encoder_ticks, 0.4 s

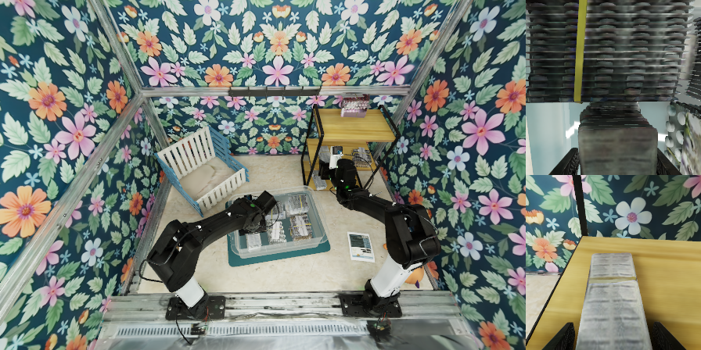R joints 12 100 60 25 9 3, 519 -218 193, 96 5 -28, 6 -100 0, 62. L joints -43 94 65 -50 -12 -50, 265 113 77, 27 4 -96, 15 -99 0, 57. Camera -120 73 885, 63 -1 -77, -1 -100 0
2188,3191,2727,2334,2146,2085,62,1561,3113,2783,1477,1909,1480,57

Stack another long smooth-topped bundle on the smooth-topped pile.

2188,3191,2727,2334,2145,2085,28,1561,3096,2836,1405,1910,1478,57
